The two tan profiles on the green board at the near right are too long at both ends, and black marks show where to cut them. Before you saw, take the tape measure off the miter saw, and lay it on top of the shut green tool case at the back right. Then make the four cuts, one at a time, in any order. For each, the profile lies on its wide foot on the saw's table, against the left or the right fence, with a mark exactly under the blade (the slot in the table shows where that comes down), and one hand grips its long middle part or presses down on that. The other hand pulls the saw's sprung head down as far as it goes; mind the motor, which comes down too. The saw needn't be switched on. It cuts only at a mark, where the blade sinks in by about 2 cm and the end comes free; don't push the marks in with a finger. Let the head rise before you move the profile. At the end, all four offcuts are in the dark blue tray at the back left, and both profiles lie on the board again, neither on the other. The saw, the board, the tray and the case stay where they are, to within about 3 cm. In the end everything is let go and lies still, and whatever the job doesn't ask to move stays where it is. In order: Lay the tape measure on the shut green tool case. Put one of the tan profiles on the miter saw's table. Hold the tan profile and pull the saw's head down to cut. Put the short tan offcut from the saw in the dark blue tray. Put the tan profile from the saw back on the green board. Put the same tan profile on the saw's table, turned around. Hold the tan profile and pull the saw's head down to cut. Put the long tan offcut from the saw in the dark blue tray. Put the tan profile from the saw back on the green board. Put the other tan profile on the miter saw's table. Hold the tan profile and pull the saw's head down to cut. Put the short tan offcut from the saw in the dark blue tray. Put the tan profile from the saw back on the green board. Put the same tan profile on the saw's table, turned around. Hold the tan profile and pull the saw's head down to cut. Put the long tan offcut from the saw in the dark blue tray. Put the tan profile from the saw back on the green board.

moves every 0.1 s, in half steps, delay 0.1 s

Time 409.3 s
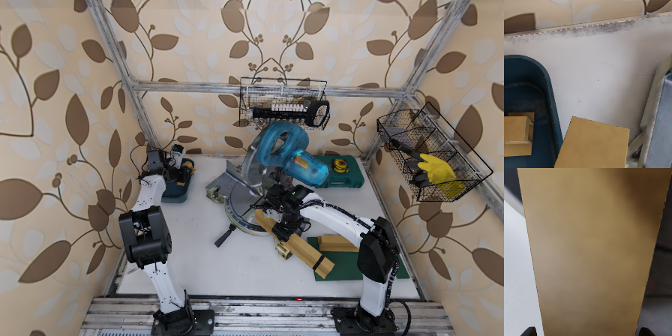C550 R537705340501600501567499574064 L432690406529566570595488472026

L425534490472470510490
L420536487472468510490
L423538484473470509490
L423534486473470509490
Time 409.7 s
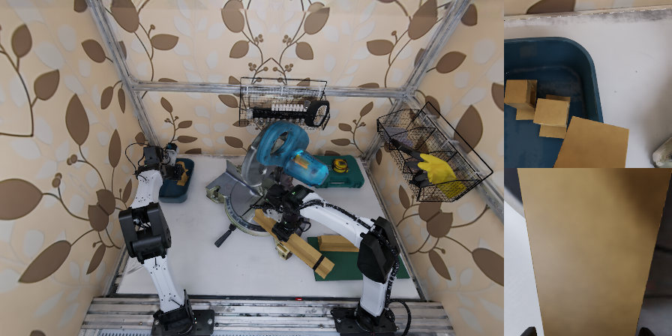C550 R537705340501600501567499574064 L422693409515573567599493486026

L440530483478476505490
L449528479479480503490
L456526479480482501490
L457524482482482503490
